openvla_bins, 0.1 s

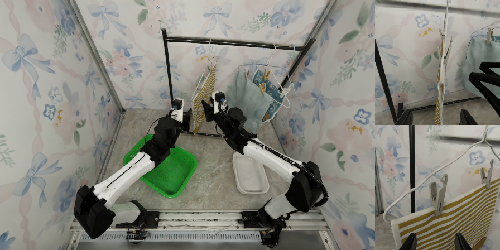R 96 -112 737, -45 -74 50, 89 -39 22, 38. L -11 -68 696, 36 -73 59, 93 27 -23, 45. Camera 893, 1 -63 -78

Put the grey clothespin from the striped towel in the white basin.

128 128 128 128 128 128 102 128 128 128 128 128 128 123
